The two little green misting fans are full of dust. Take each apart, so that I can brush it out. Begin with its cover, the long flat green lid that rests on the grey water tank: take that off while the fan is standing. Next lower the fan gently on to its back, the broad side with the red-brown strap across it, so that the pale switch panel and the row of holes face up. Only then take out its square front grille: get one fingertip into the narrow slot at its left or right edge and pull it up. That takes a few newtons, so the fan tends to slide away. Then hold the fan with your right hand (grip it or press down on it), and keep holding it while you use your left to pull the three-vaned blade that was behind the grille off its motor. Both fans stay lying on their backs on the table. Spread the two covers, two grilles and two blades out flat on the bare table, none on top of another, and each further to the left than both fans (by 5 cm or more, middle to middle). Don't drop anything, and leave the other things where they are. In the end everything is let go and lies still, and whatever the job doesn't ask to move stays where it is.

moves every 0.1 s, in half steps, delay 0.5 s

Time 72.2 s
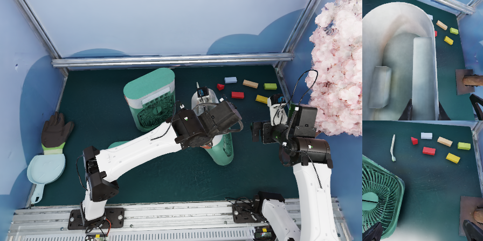C561 R575669343491574567599500514096 L530663341529570566591459503025

L463440492528472436490
L446426495530476439490
L448434497528482442490
L454448499525484448490
L464458500525486454490
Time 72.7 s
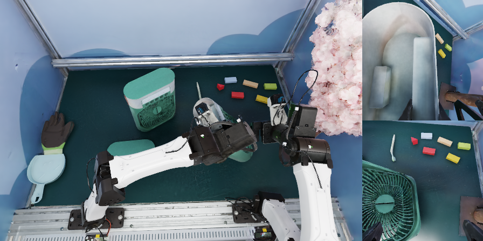C561 R575669343491574567599500514096 L536667335524562575577441524025

L468468501522488460490
L468476503520490464490
L468482503517490466490
L466490501515490469490
L464498496515492473490
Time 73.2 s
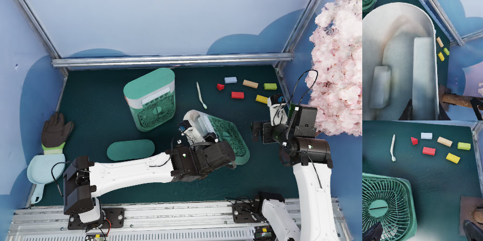C561 R575669343491574567599500514096 L526674331529554579565428525025

L460506494514492475506
L456514494512492477500
L453520491510494479514
L451526491510494481500
L449530489510494481496
